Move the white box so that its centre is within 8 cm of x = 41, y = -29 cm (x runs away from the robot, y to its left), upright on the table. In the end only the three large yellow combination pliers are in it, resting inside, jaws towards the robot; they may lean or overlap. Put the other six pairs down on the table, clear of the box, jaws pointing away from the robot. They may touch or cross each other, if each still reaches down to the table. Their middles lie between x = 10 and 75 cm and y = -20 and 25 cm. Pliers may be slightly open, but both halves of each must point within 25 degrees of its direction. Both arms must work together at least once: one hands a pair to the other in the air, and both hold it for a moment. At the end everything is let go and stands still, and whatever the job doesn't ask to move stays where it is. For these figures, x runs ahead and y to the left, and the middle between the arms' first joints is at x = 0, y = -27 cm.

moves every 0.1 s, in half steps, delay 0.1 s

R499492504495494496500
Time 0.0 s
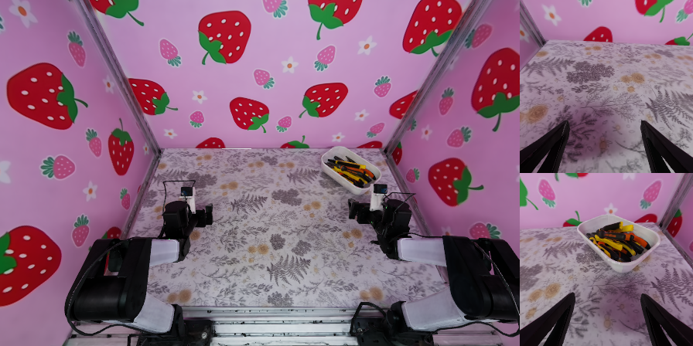C551 R595683358495545589600507502093 L440686356505551586600495498094

R498486508487486494500
R494464519474470488500
R491440531466456481500
R479442546457444478460
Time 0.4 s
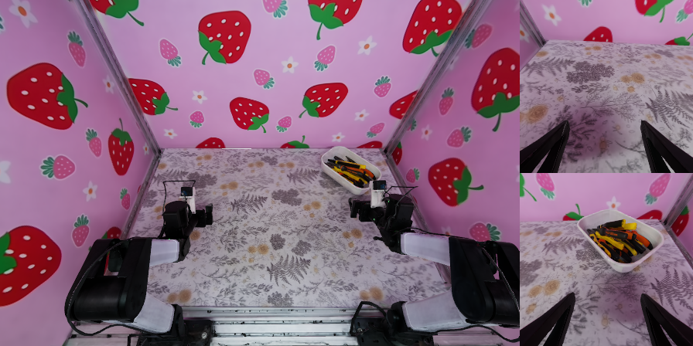C551 R596680361492551585600503508093 L440686356505551586600495498093

R467466544446440477460
R457504558436440478476
R452532567429440478500
R448536580429442480500
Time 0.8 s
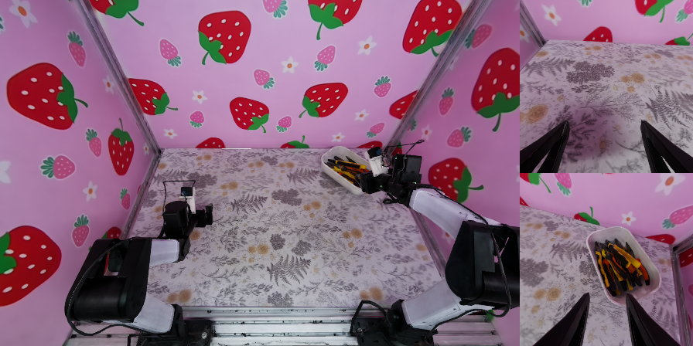C551 R595666379480566573595493532052 L440686356505551586600495498093

R443526583433442481500
R449520557442450484500
R457522522447458488500
R472532470452472493500
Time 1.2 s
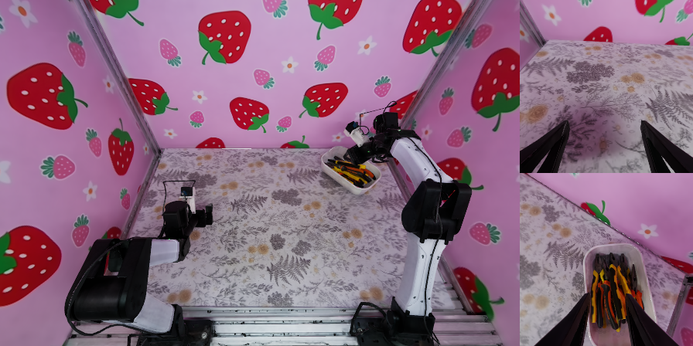C551 R590665402474580554584492553051 L440686356505551586600495498093

R482536444459484496500
R488542425461490498500
R488528444473494500500
R491516468485496500500
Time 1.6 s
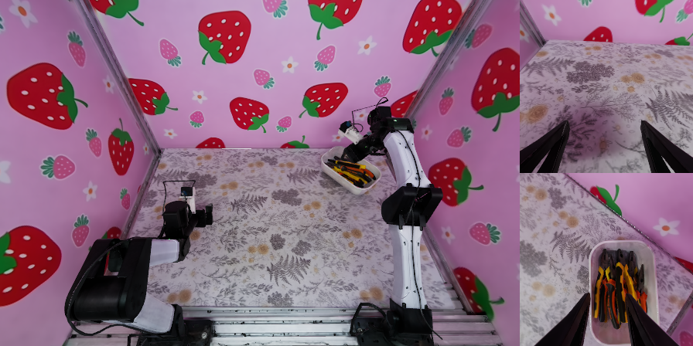C551 R587667401472588538578498562051 L440686356505551586600495498093

R491512481491496501500
R491504482494496500500
R492480491
R494478494
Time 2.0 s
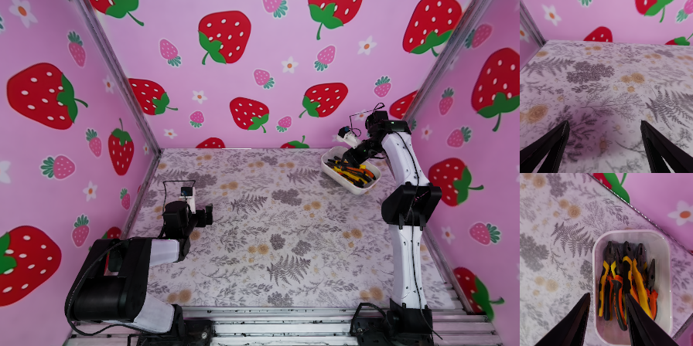C551 R587672399471590532578502563051 L440686356505551586600495498093

R492478493
R492478493
R492478493
R492478493
R492478493
R492478493
R492478493
R492478493
R492478493
R492478493
R494480494
R497484495
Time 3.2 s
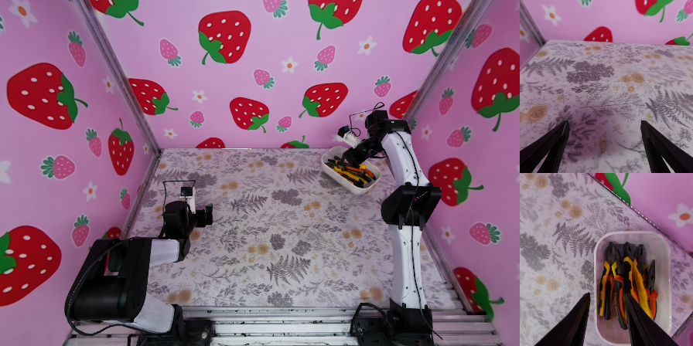C551 R586671399471590532577502563051 L440686356505551586600495498093

R499488496
R499488497
R499488497
R501488498
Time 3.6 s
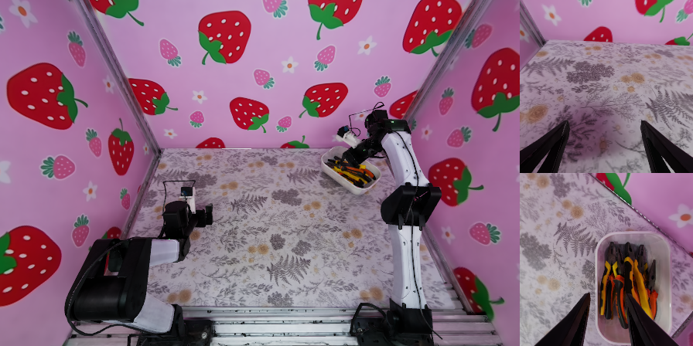C551 R586671398471590532577502564051 L440686356505551586600495498093

R501490498
R501490498
R495498496500500500479
R489508495497500497479
R478530491494500494489
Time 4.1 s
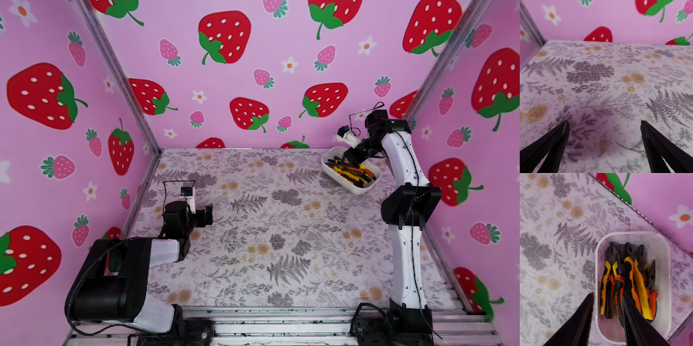C551 R586671398471590532577502564036 L440686356505551586600495498093

R469554492488500490500
R471566493488500490500
R479562500492504491500
R496556501494506494500
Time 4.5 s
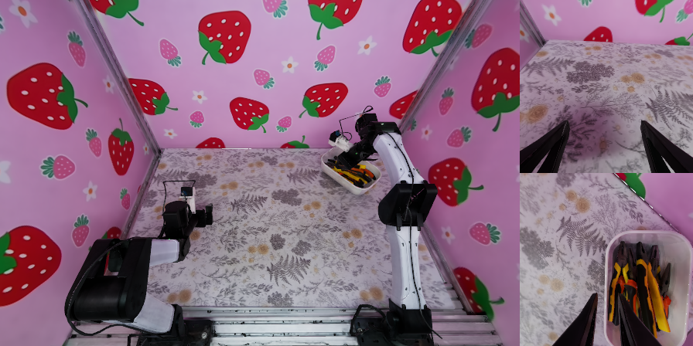C551 R580677396474593526575502566031 L440686356505551586600495498093

R505544504497506495500
R507530511503506497500
R506524508503506499500
R506520506504506499500
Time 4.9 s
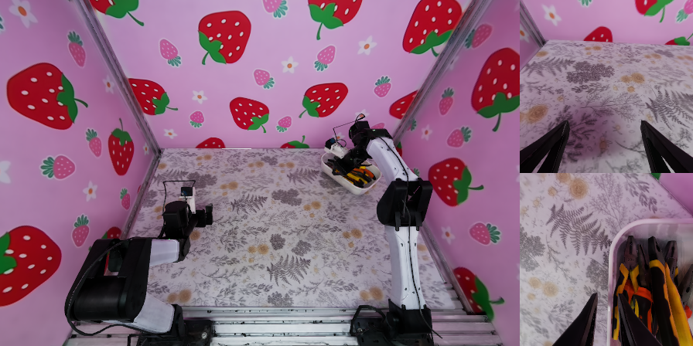C551 R580685395476594523575503566031 L440686356505551586600495498093

R504514508504504499500
R505514506
R504514508
R503516503
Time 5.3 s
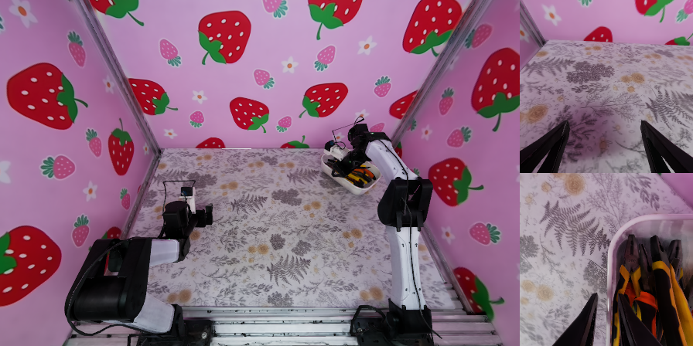C551 R580687396476594524575502566031 L440686356505551586600495498093

R503516503
R505514504
R504514501
R504510499
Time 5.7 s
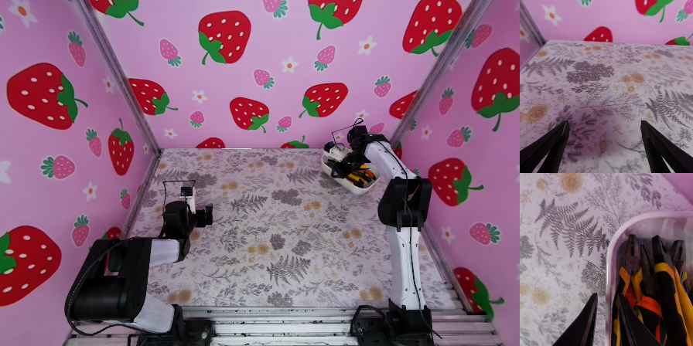C551 R580690396476594525576502566031 L440686356505551586600495498093

R504506499
R504506499
R505506497
R505506497
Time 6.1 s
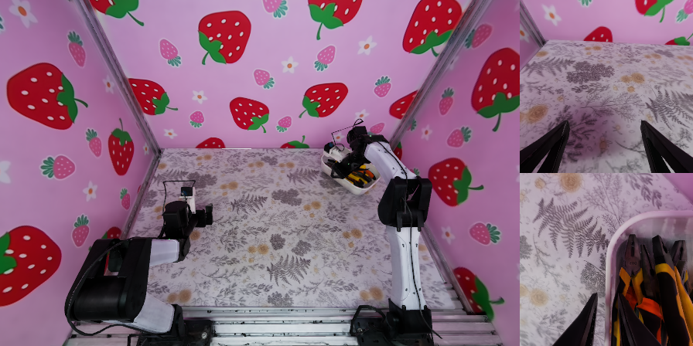C551 R580690396476594525576501566031 L440686356505551586600495498093

R505506497
R505504497
R505504497
R503506497
R505506497
R505506497
R505506497
R503506497
R505506497
R505506497
R503504497
R505504497
R505504497
R503504497
R503504497
R505506497
R503506497
R505504497
R503504497
R503504497
R503504497498504499470
R503504497498504499470
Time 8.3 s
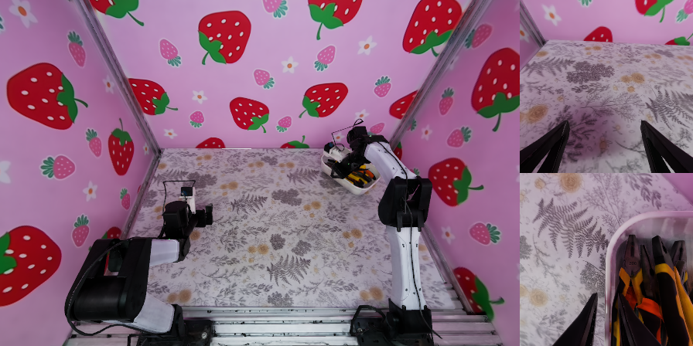C551 R580690396476594525576501565021 L440686356505551586600495498093

R503504499498504499489
R499502497497504501493
R493500489497504501493
R485498481497506501493
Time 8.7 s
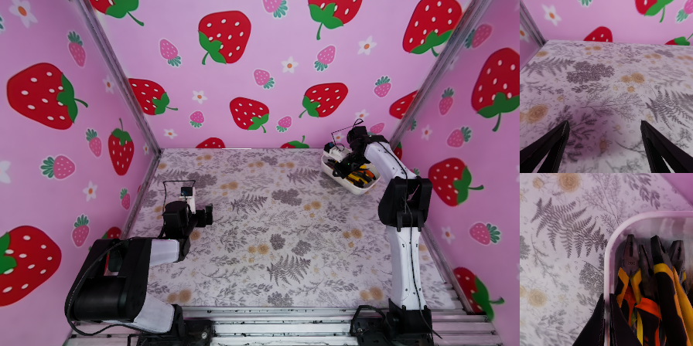C551 R580690396477594526576500565008 L440686356505551586600495498093

R473496466497508501493
R461492457497510503493
R444492439494512506493
R426490423489514509494
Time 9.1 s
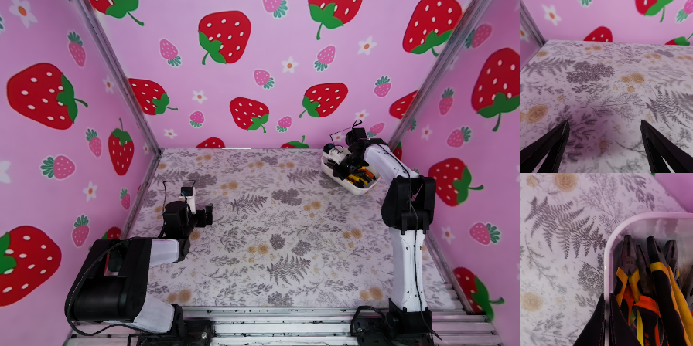C551 R580690395482593531577493564007 L440686356505551586600495498093

R410490411488518513494
R401490407486520517494
R420490427486516517494
R418490433488518519494
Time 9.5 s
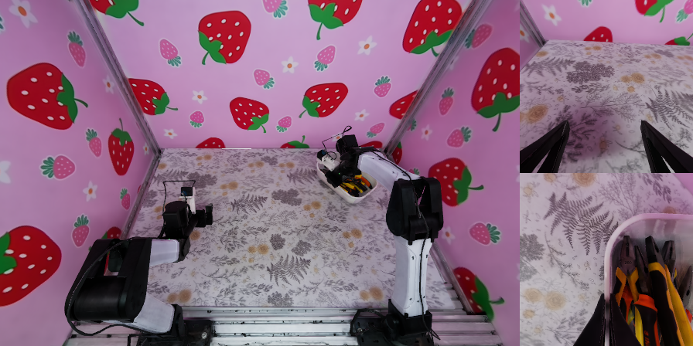C551 R571690386486594532580491559007 L440686356505551586600495498093

R417490437490522518494
R430490443490518518494
R417490437490522520494
R407490434490522520494
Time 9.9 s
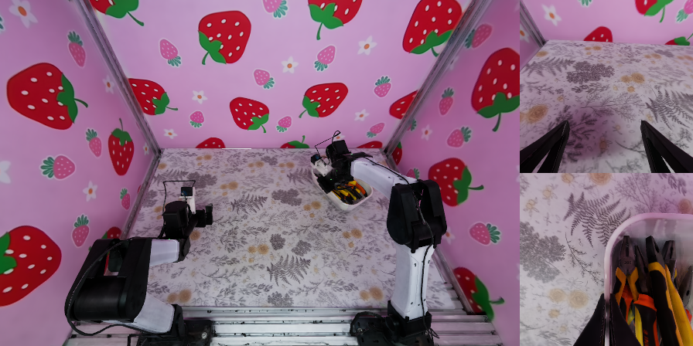C551 R564690380489594533584491553007 L440686356505551586600495498093

R422490442492520519494
R412490439492522520494
R404490437492524520494
R422490449492520519494
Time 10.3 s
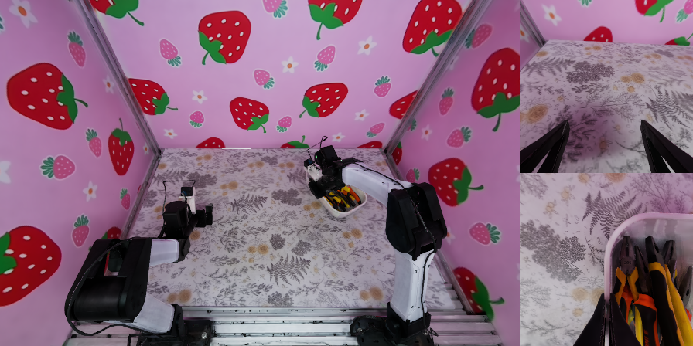C551 R555690373492594533588491547007 L440686356505551586600495498093

R413490448492522520494
R405490448494524519494
R420490454494522519494
R408490451493524521494
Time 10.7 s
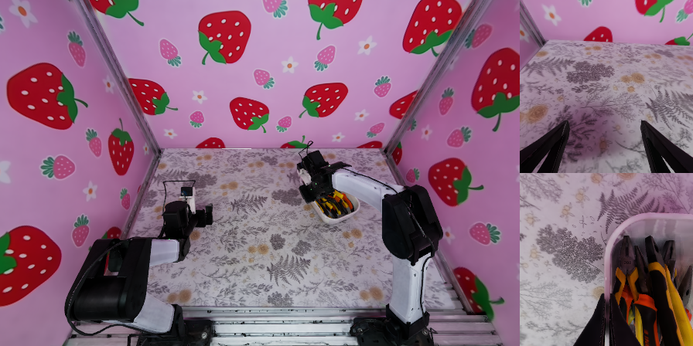C551 R547690368495594534592491539007 L440686356505551586600495498093

R400490450493526521494
R418490462494524519494
R409490463496526520494
R399490469496530520494
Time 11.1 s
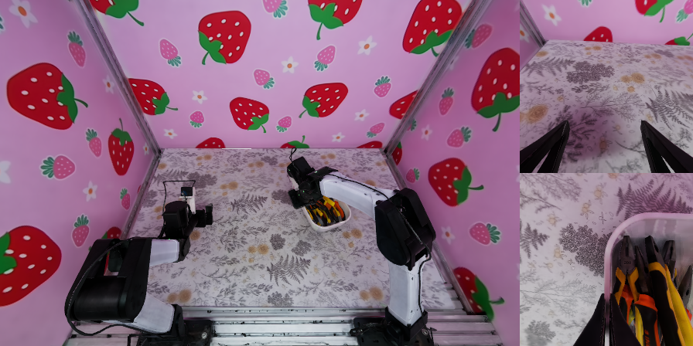C551 R537690362497594534594491532007 L440686356505551586600495498093

R415490482498528520494
R404490487499530518494
R397490489500532519494
R387490492502536520494
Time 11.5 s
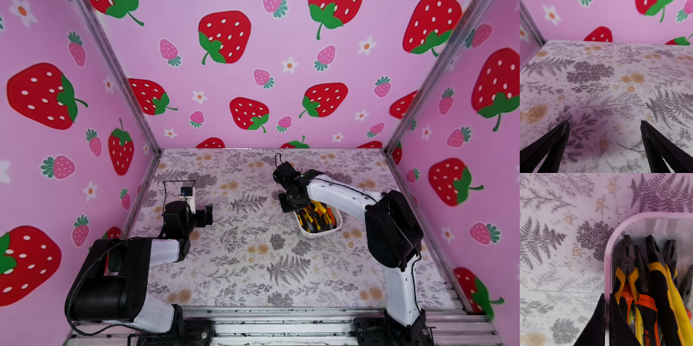C551 R528690358501594533597491522007 L440686356505551586600495498093

R380490490504534520494
R380490490504532520494
R389490495504530520494
R414490501504526520494
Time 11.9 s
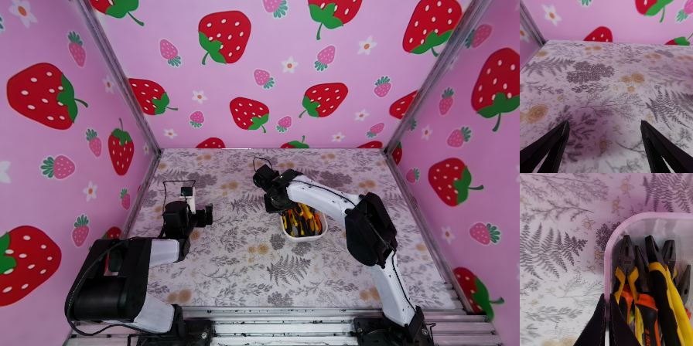C551 R516690356506594533599491509007 L440686356505551586600495498093

R426492502504522520494
R434494505505520518494
R434496505505518518494
R436496503505514518494
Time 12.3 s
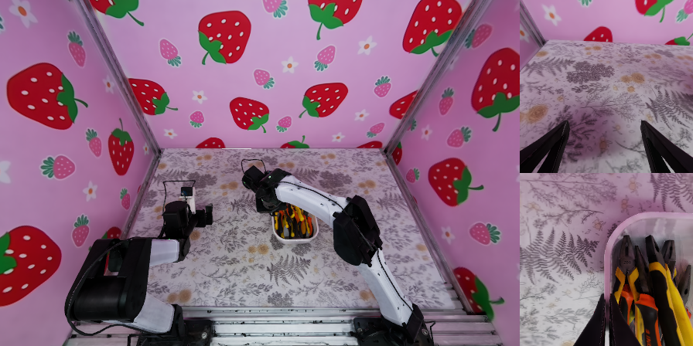C551 R510690356508594532600490502007 L440686356505551586600495498093

R435498499505510518494
R435500499507508519494
R434502498507506519494
R433502500506506521494
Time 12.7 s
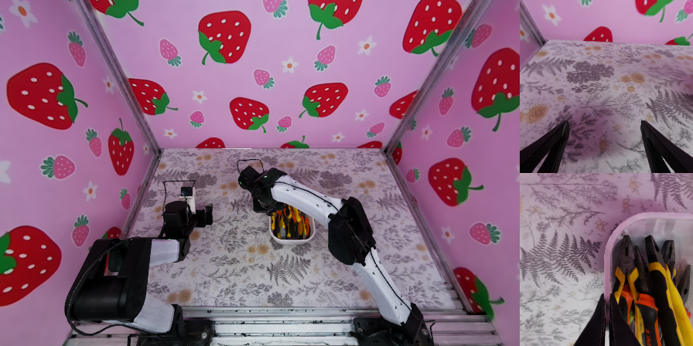C551 R509690356510594532600490499007 L440686356505551586600495498093

R431504500506506521494
R429506501506506521494
R432506502506504521494
R435506501506504521494
